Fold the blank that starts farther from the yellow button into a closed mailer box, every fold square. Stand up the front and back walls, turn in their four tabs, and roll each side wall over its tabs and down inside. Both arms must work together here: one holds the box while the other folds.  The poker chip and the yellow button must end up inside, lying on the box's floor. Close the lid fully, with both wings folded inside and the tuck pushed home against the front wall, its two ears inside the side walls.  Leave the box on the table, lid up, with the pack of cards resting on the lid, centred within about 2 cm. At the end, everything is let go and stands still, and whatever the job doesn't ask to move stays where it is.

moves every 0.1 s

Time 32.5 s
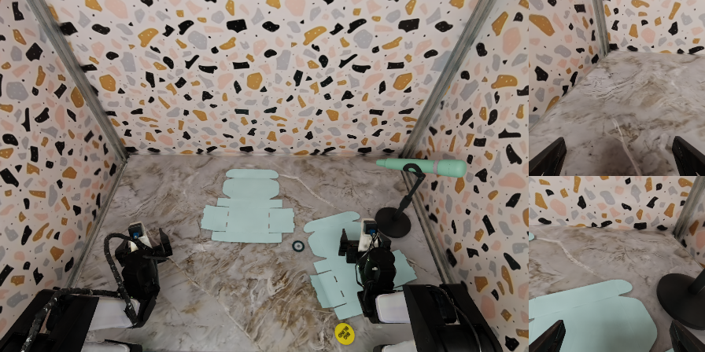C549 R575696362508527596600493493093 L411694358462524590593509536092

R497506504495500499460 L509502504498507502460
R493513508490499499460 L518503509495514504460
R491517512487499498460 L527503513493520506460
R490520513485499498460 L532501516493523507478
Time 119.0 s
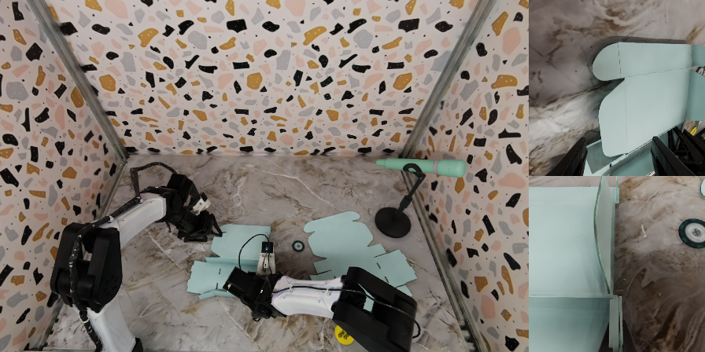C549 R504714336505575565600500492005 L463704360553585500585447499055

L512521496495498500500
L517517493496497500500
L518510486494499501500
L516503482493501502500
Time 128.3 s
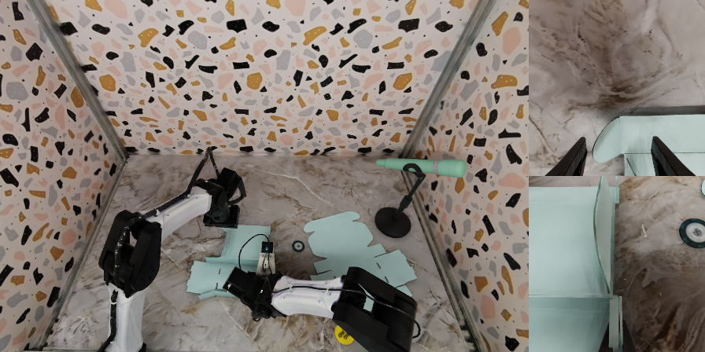C549 R504714336505575565600500492005 L470710376502598521600500491046

L495509484486500506460
L500510493487500505463
L505515501491500504483
L503518500492500503500
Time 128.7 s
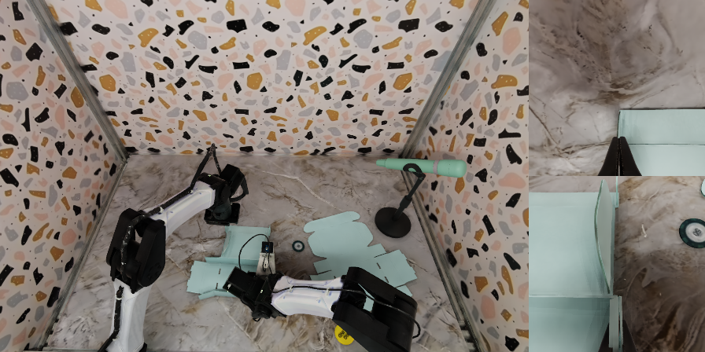C549 R504714336505575565600500492005 L470709376499599515600503491000

L502515499495500502500
L503509505502499500500
L504505510507499500500
L503499510512499500500
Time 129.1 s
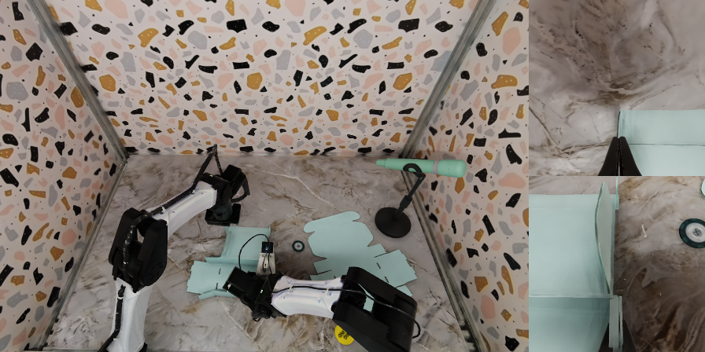C549 R504714336505575565600500492005 L470709376497599516599504490000

L503493510516499499500
L503487511519498498500
L503481512520498498500
L502482509516499498500
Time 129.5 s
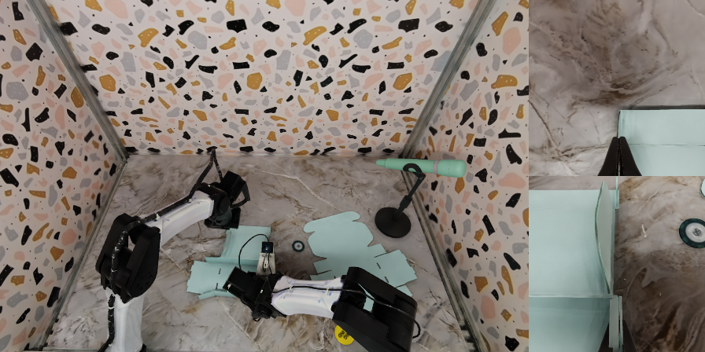C549 R504714336505575565600500492005 L470707375498596529599505491000

L501485507511499498500
L501490503507499498500
L501495503504499499500
L501496503503499499500
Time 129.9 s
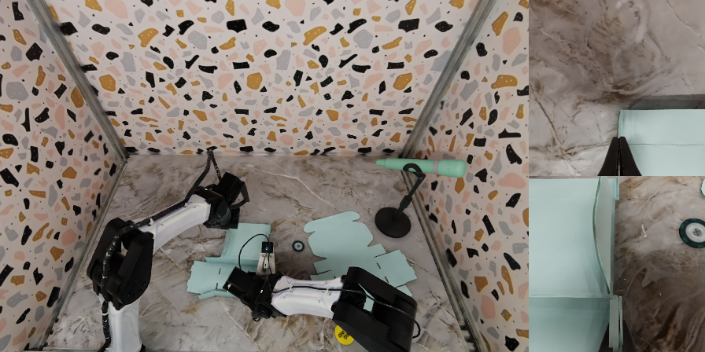C549 R504714336505575565600500492005 L470705375499594535599505491000

L501496503
L501496503
L501496503
L501496503
L501496503
L501496503
L501497503
L501498503
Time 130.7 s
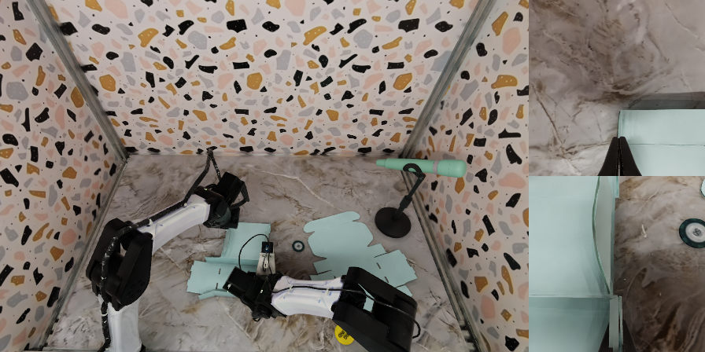C549 R504714336505575565600500492005 L470704375499594535599505491000

L501499502
L501499502
L501499502
L501499502
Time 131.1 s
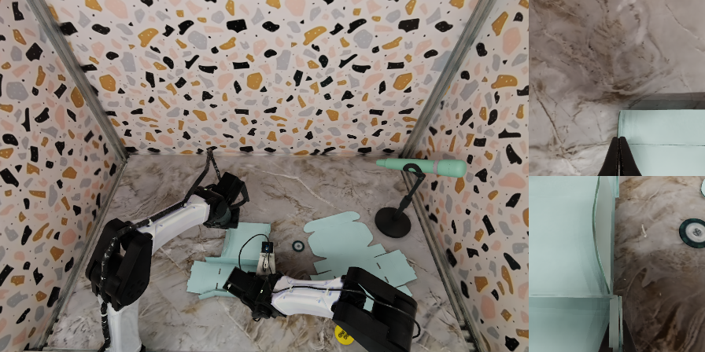C549 R504714336505575565600500492005 L470704375499593536600505492000

L501499502
L501499502
L501499502
L501499502
L501499502
L500499502
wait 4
L500500501501500500526
L501500501501500500526
L499501499499501500518
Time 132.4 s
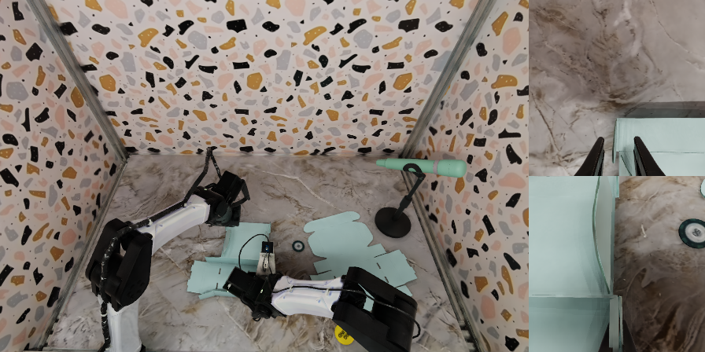C549 R504714337505575565600500492005 L472703378501592540600502492025

L496504493496501502500
L496505491496501502500
L497504490496501502500
L495501488495501503500
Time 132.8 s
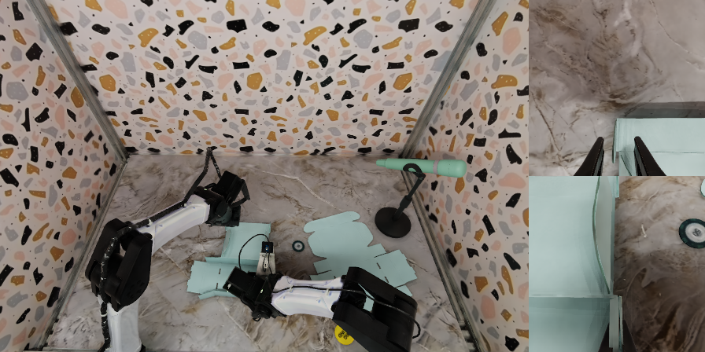C549 R504714336505575565600500492005 L471703378500592539600503492025

L494497485494500503500
L496490485496500502500
L498482487
L500477488
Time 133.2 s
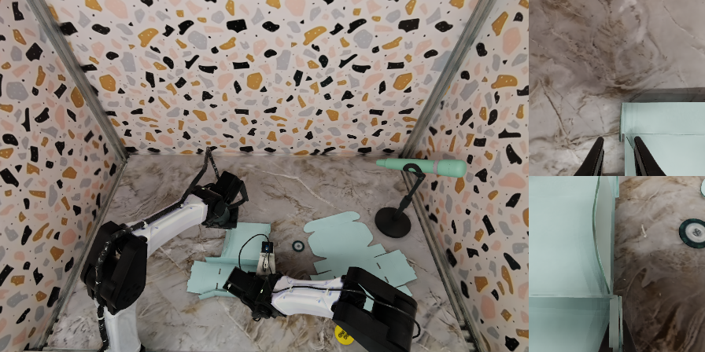C549 R504714336505575565600500492005 L469701373499593536600505492025

L501475489
L503478494
L504482499501500499500
L503489501
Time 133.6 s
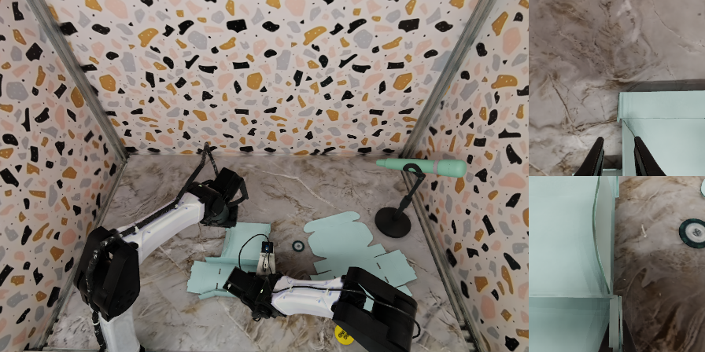C549 R504714336505575565600500492005 L470695371499593536600504491025

L502494501
L502495501
L502496502
L502495503
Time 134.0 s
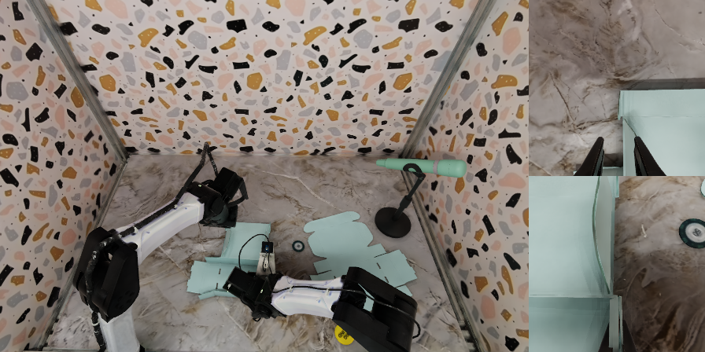C549 R504714336505575565600500492005 L470694371499593536600504491025

L503495503
L503496503
L502499501
hold
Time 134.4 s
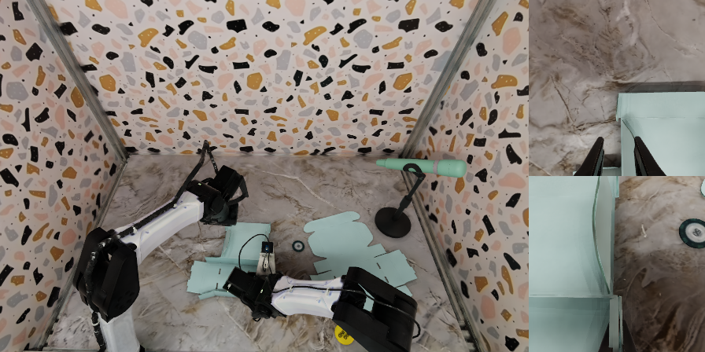C549 R504714336505575565600500492005 L471693372500593537600504491025

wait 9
L501506501498500500508
L501511502497500500508
L501519505495500500505
L502527507493500500500
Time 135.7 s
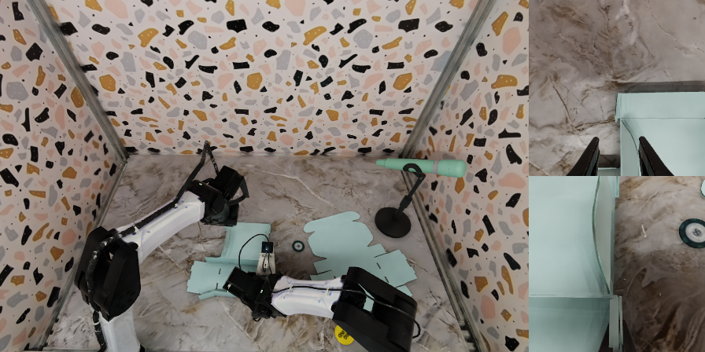C549 R504714336505575565600500492005 L471694372500593536600504491033

L502533508491501500500
L502532507491501500500
L500524506493500499500
L498519506495500499500
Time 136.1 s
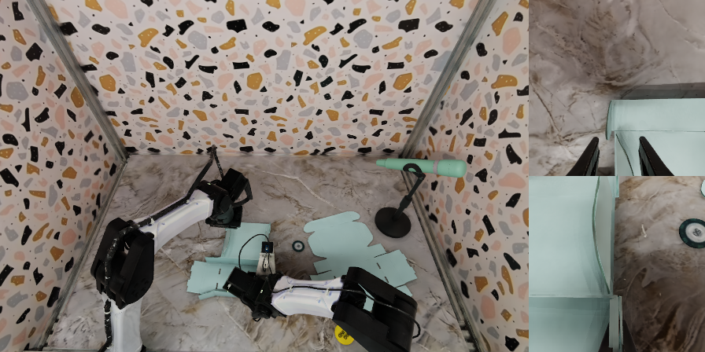C549 R504714336505575565600500492005 L472702373499596529600504491033

L497517505495500500500
L497517506495501500500
L497518506495501500500
L496518504495501500500
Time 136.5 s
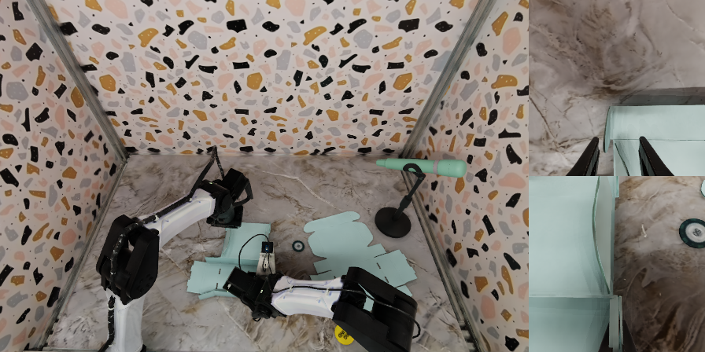C549 R504714336505575565600500492005 L473705375499596527600504491033

L496517504495500500500
L496516505496500500500
L496514505496500500500
L496513503496500500500
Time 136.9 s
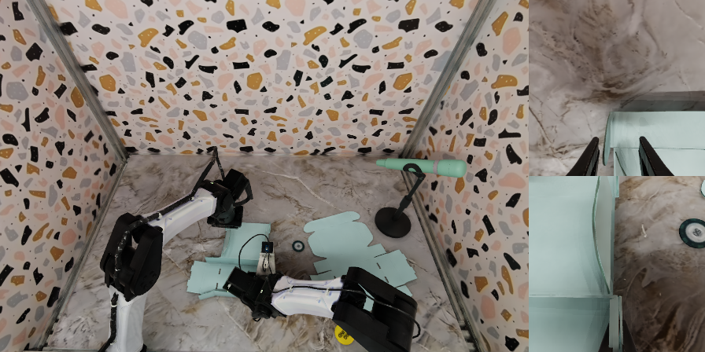C549 R504714336505575565600500492005 L473707375499597526600504491033

L496510503497501500500
L496510501497501500500
L496509501497501501500
L496509501497500501500
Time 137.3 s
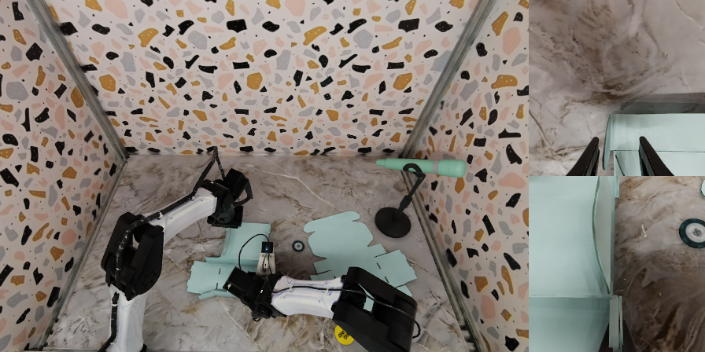C549 R504714336505575565600500492005 L472708376499597525600504491033

L497508501
L498506500
L499502499
hold
